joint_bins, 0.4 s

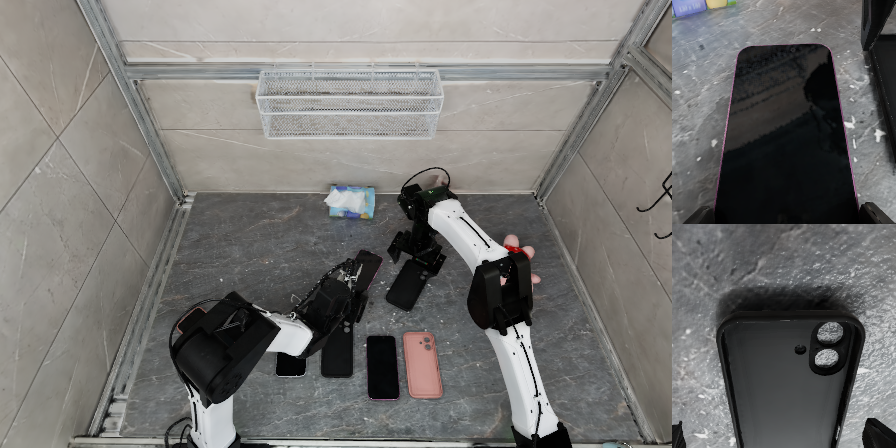R joints 21 144 134 -83 -3 52, 443 -126 49, -6 5 -100, -52 -85 -1, 85. L joints -40 107 42 33 -11 -5, 375 37 50, 76 -39 -52, -46 -89 -2, 71. Camera -108 68 899, 63 1 -77, 1 -100 0

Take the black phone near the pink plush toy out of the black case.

141 124 124 156 163 120 254 128 139 129 139 128 128 157
